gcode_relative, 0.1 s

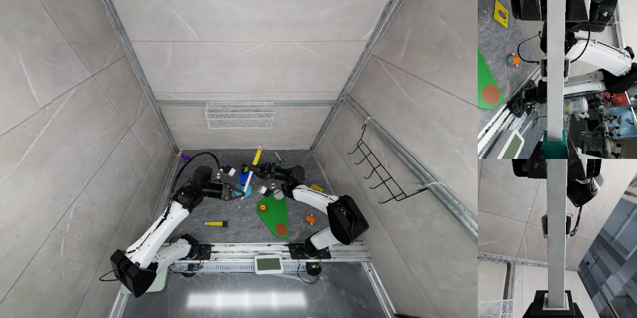R 279 -5 366, 4 96 26, -38 -23 90, 27. L 166 50 335, -1 -97 -26, -38 -23 90, 16. Camera -122 65 910, 65 -1 -76, -1 -100 0

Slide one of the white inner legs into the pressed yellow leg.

T1 G91 G1 X-1.5 Y0.2 Z-1.3 A-0.3 B0.0 C0.5 S0.0
T2 G91 G1 X0.0 Y0.0 Z0.0 A0.0 B0.0 C0.0 S0.0
